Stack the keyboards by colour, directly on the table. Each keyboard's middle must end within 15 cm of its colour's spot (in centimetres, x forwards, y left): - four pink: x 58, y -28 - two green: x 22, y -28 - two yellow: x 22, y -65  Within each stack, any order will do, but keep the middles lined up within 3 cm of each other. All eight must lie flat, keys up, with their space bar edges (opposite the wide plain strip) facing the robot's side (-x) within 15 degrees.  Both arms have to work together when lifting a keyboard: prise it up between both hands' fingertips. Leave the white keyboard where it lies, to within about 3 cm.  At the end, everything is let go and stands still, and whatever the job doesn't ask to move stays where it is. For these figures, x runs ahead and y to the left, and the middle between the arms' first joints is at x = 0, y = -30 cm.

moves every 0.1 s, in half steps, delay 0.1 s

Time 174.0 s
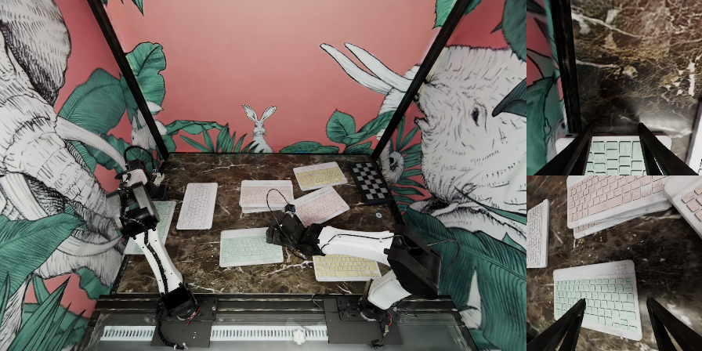C550 R516703346467581549592538500080 L385719394500597524600500502060

L490488441496504502500
L490488441496504502500
L490488441496504502500
L490488441496504502500
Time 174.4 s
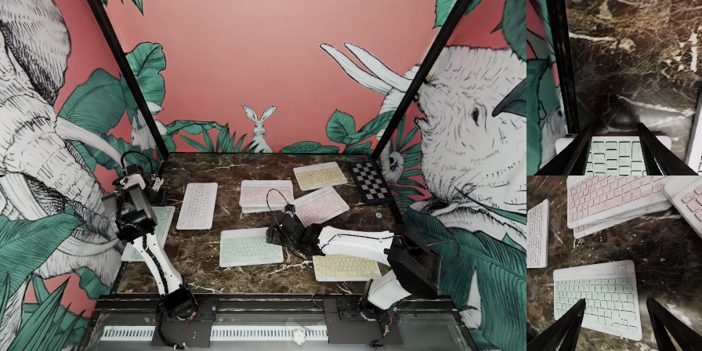C550 R516703346467581549592538500080 L386719387500597524600500500060

L490488441494504501500
L491490440494504501500
L497494438491504499500
L504498434486502496500
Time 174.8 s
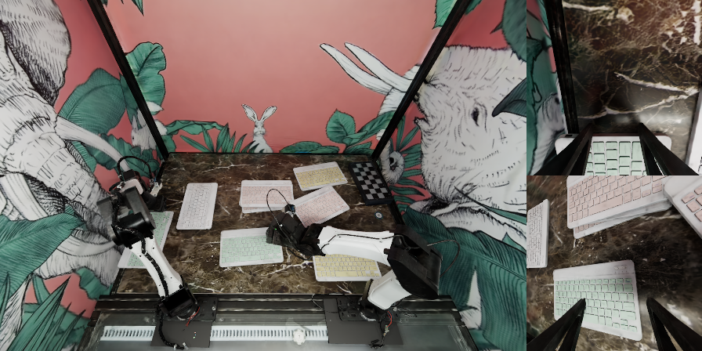C550 R516703346467581549592538500080 L386719381500597524600500499060

L499492464490500496500
L495486490496500500500
L494474494496498500495
L495464492497496498495
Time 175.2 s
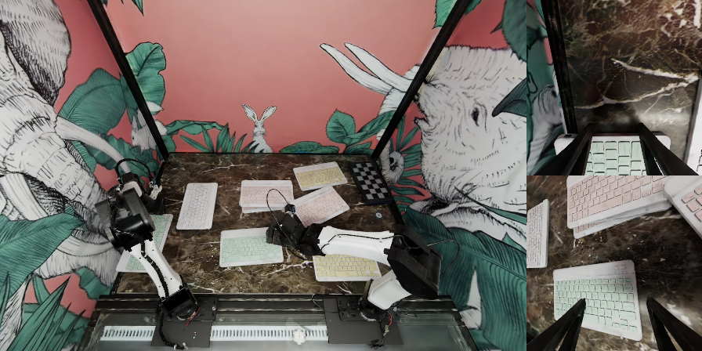C550 R516703346467581549592538500080 L387719378501597523600500498059

L495456492497484498492
L495452497499474497494
L496450500504460498488
L496450500506452499491
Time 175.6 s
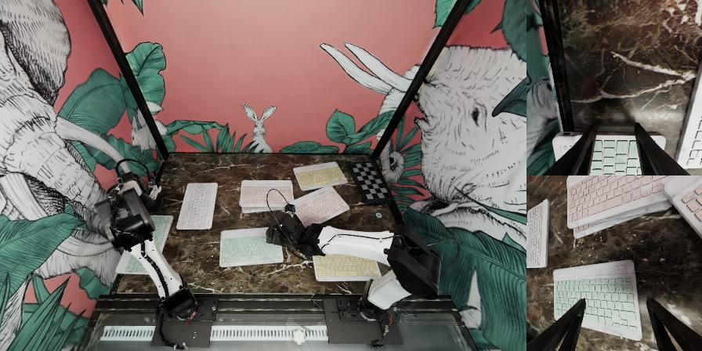C550 R516703346467581549592538500080 L388718376503598520600496505048

L496450500506446499488
L496456502507444500492
L497458505507442500487
L495460508509442501491
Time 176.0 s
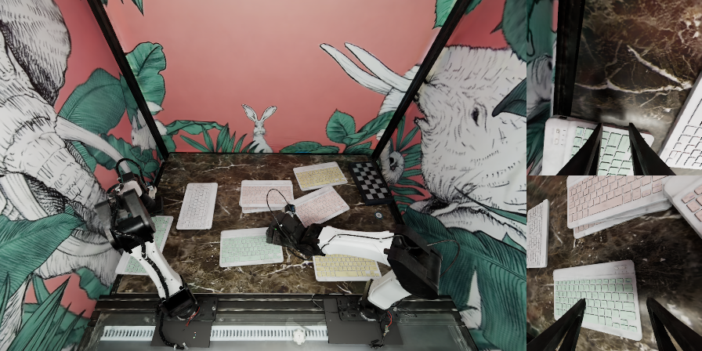C550 R516703346467581549592538500080 L389717375502598519595493529033

L494460510511440502487
L492460512512440503492
L491460513512440503488
L489460514512440503491
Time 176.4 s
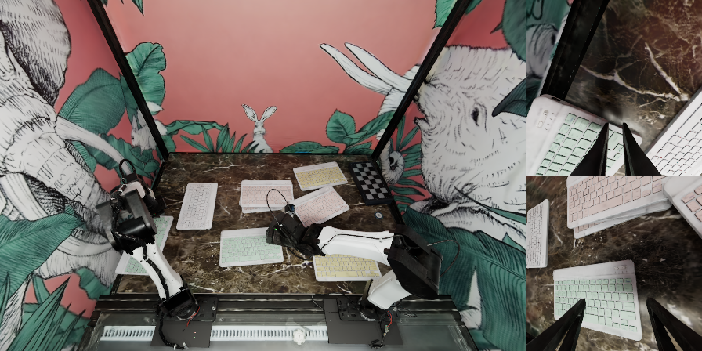C550 R516703346467581549592538500080 L392717374500598518583490554017

L489462514511442505491
L487462513511444505500
L487462513510454506493
L484462514512460508500
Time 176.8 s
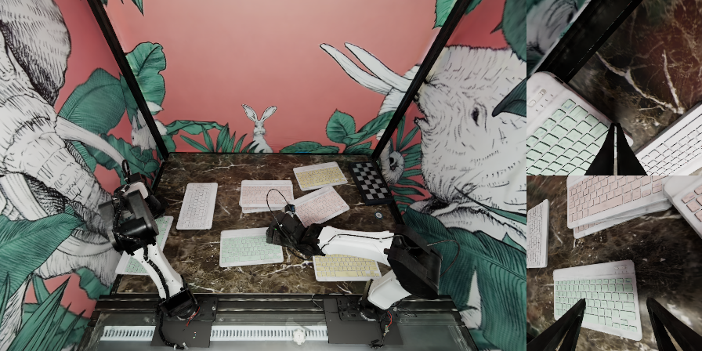C550 R516703346467581549592538500080 L393717373498598518566488574002

L481462514511474509500
L481460514511484509500
L480460516510492511500
L480460516510494511500
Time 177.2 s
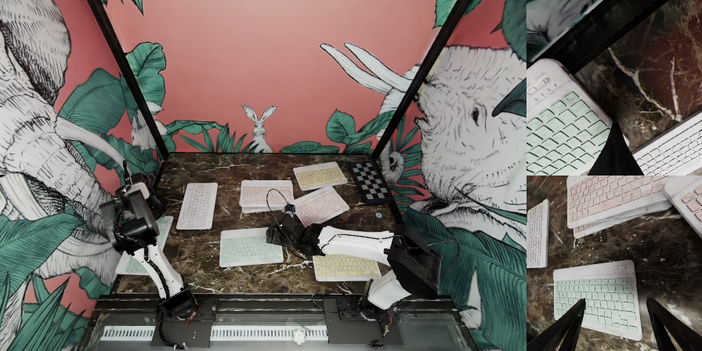C550 R516703346467581549592538500080 L393717373497598517556487582000

L480460516510496511500
L481460514510498511500
L481464514510500511500
L484472514507500507500
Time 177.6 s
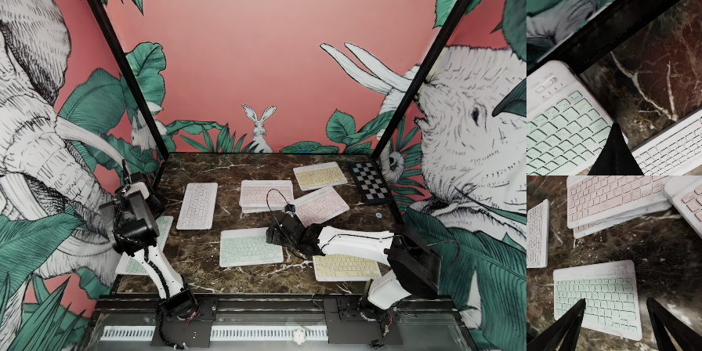C550 R516703346467581549592538500080 L393715374494598519555487583000

L489486510504500505500
L493494507
L498500503
hold
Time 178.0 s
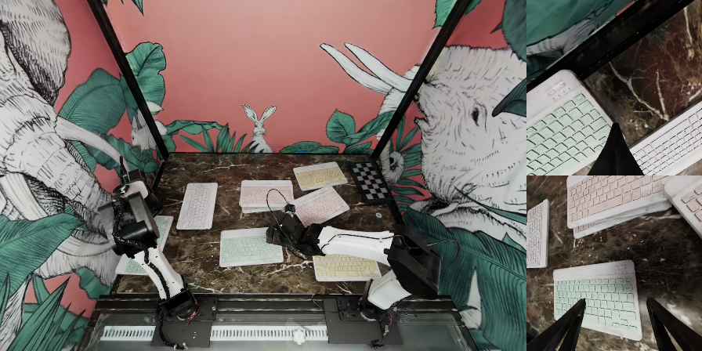C550 R516703346467581549592538500080 L391712375491597521555487582000

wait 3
L510504504498514496500
L520508506496526491500
L525510509496534491500
L532518509494538487500
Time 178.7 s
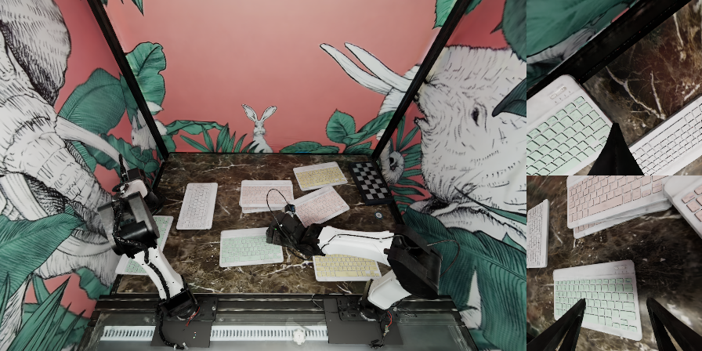C550 R516703346467581549592538500080 L391710376491597523559487579000

L531526510494538487500
L528528516496536488500
L521536511496524491500
L516540505497514493500
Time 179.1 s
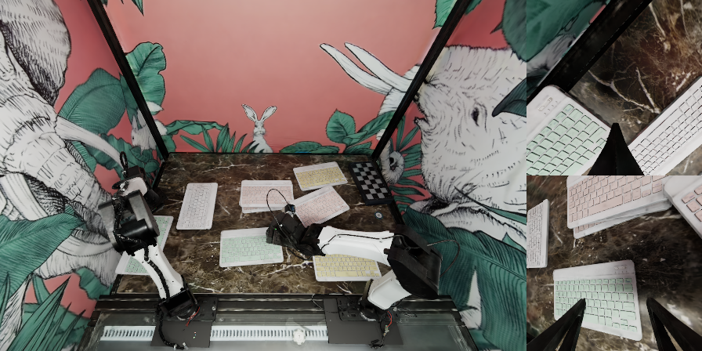C550 R516703346467581549592538500080 L392711379497597524570485570000

L513540499496508495500
L512540496497506493500
L515544491495506492500
L517550485494504491500
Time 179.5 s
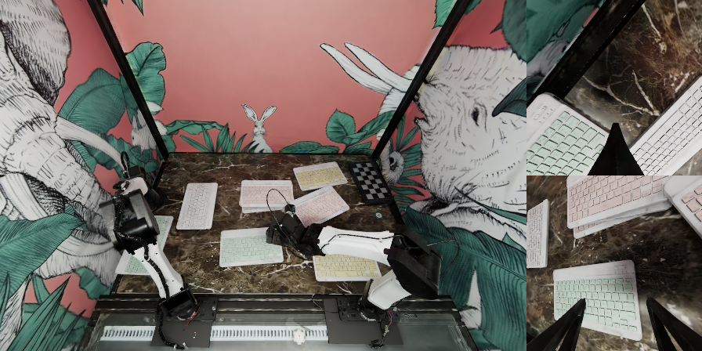C550 R516703346467581549592538500080 L392712381497597525573485567000

L518550483492504490500
L520550480492504490500
L518546479492504490500
L520544477492504490500
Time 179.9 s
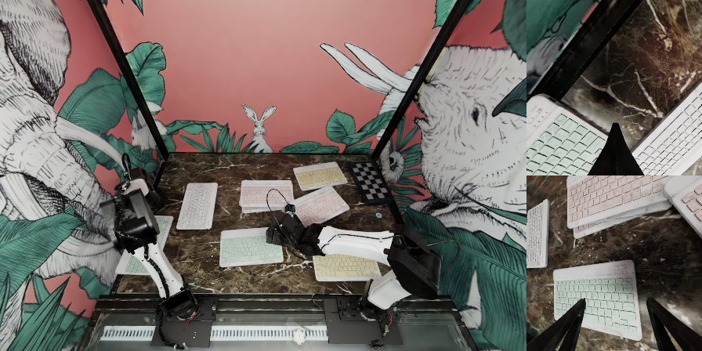C550 R516703346467581549592538500080 L392714380497597525573485567000

L519538481492504490500
L520536484494504491500
L519534486494504491500
L519534486494504491500
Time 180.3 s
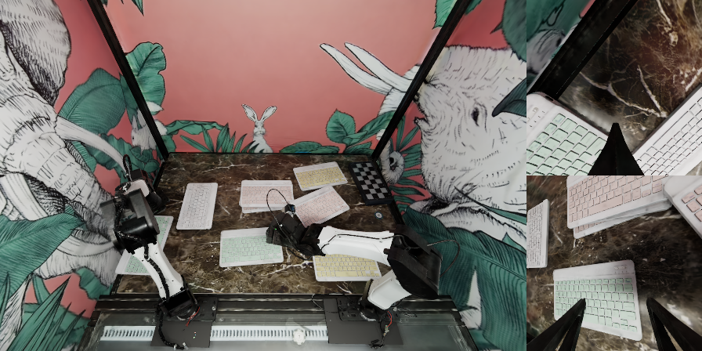C550 R516703346467581549592538500080 L393715379497597524573485567000

L517532485494504491500
L517532485494504491500
L516530486494502491500
L512520493496502495500
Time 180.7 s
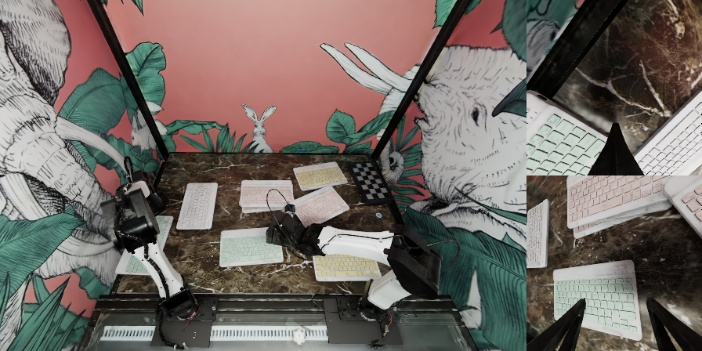C550 R516703346467581549592538500080 L394718378499597523573485566000

L507508497
L504506498
L502506497
L502506497
L502506497
L502506497
L504506498
L504506498
L504506498
L502506497
L502506497
L503502492
L502500485
L503498476
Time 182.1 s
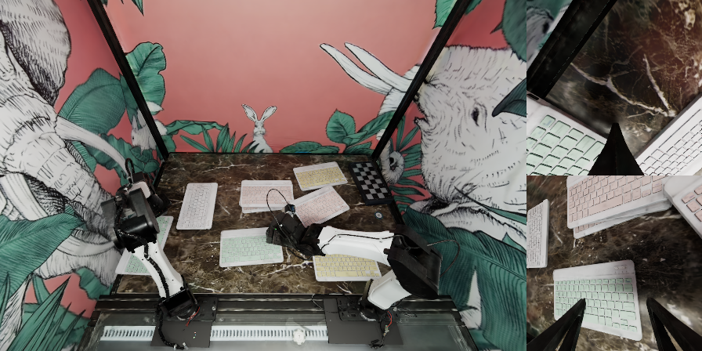C550 R516703346467581549592538500080 L394719378500598522574485566000

L506498468
L507496459
L509494449493500496500
L511494438492500495500
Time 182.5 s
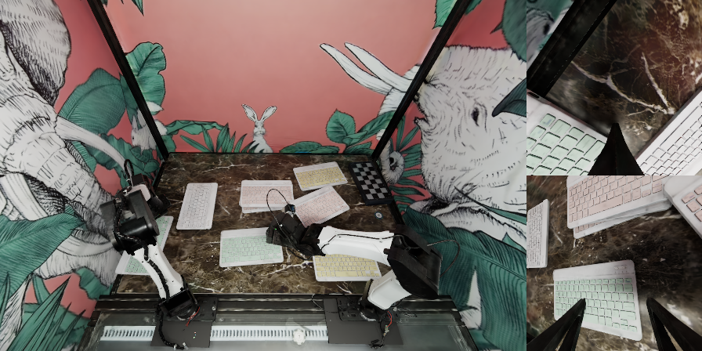C550 R516703346467581549592538500080 L395718377500597526574483565000

L511494434492500495500
L511494434490500496500
L509494434489500498500
L508496436489500498500
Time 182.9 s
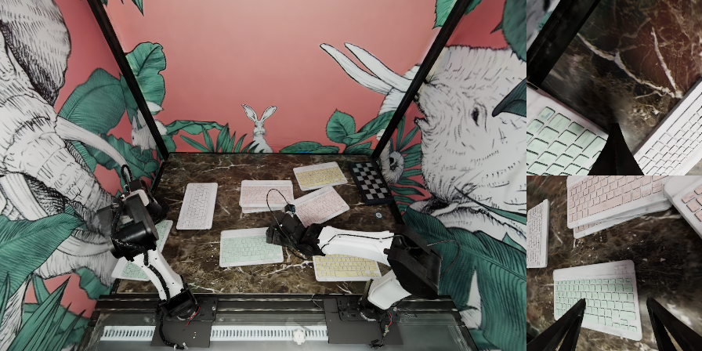C550 R516703346467581549592538500080 L397718371503596526574480564000

L506496435489498498500
L507496433488498497500
L508496432488498497500
L510498433486496496500
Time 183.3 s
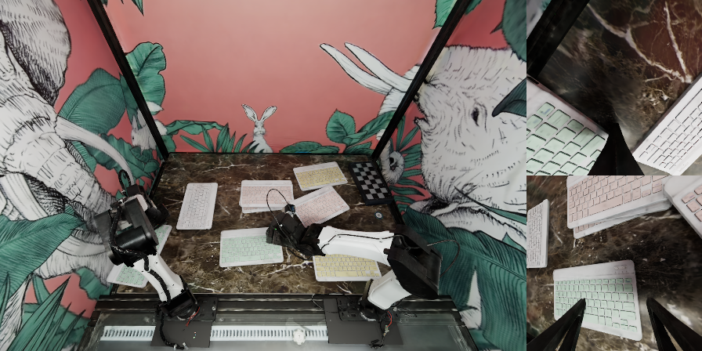C550 R516703346467581549592538500080 L398718365504596526574480564000

L511500434482496495500
L506494461487496499500
L502486485491498499500
L498470485492498502500
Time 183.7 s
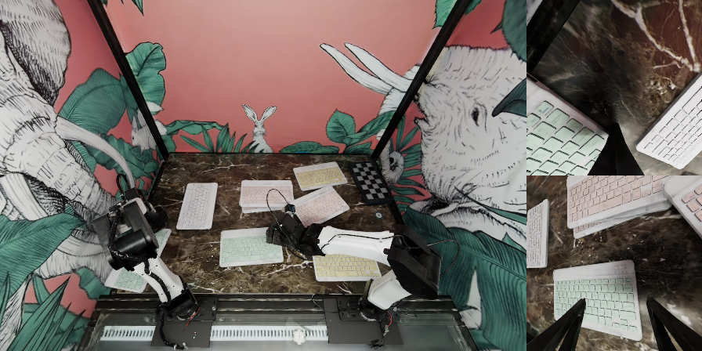C550 R516703346467581549592538500080 L399718361505597525574479564000

L496452483491500504500
L479442484489508510500
L465434487490516520500
L446438487490524527500
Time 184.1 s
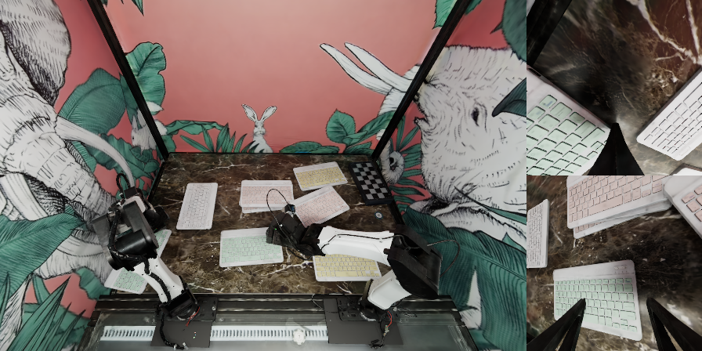C550 R516703346467581549592538500080 L399716359507598520575482563000

L436446485488530533500
L426456482486534536500
L425464483485536538500
L423470484485536538500
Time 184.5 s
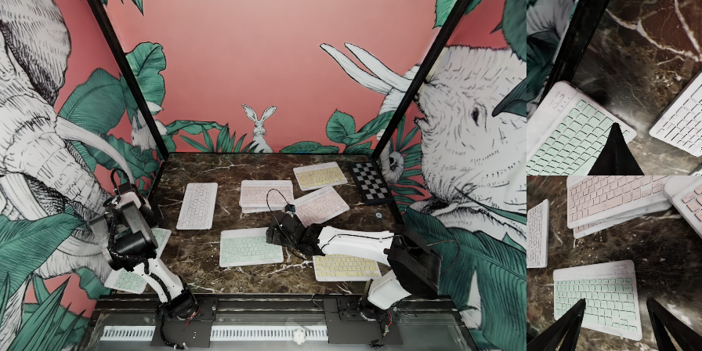C550 R516703346467581549592538500080 L392712358497599515585494552000

L423474484485536538500
L420478484482538539500
L418480488484538540500
L417480492486538541500
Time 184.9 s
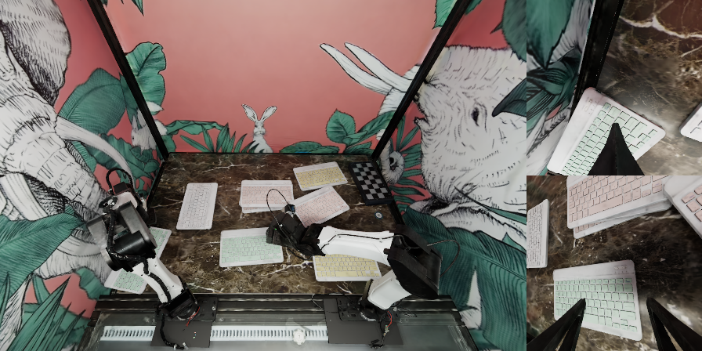C550 R516703346467581549592538500080 L384712355486599509593510535000

L418480495487536539500
L436482497491526532500
L444488495492522528500
L452492493491520525500
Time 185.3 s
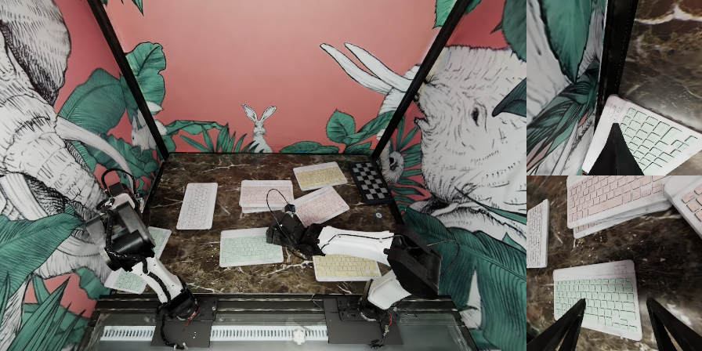C550 R516703346467581549592538500080 L376711354473596508595525518000

L454496490490518522500
L462494492493512519500
L464494494494508517500
L465494495495506516500
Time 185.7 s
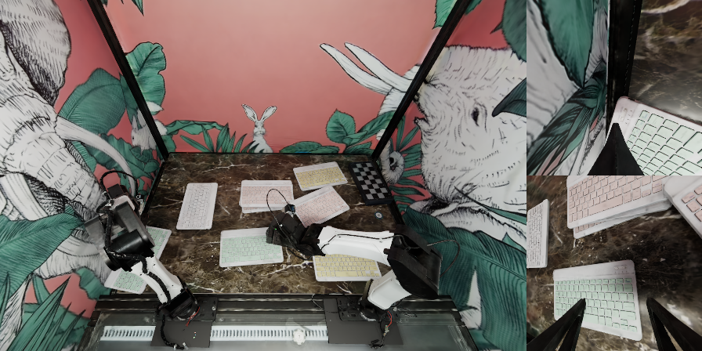C550 R516703346467581549592538500080 L372712354467594508594533507000

L467496493496506514500
L465498492496504514500
L469496492497502512500
L474492496498500511500
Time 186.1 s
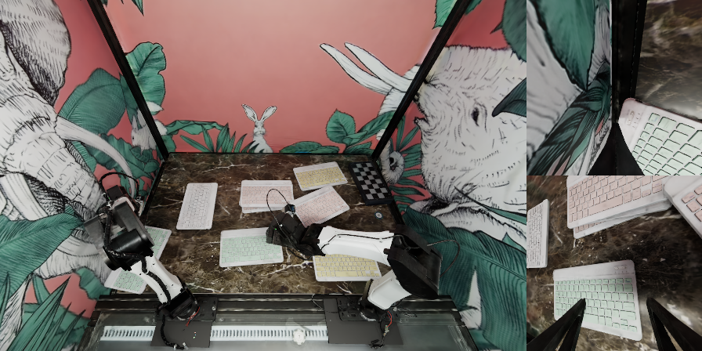C550 R516703346467581549592538500080 L369713353464593508593536502000

L479490496499498509500
L482490495500498507500
L483490494498496506500
L484490492498496506500
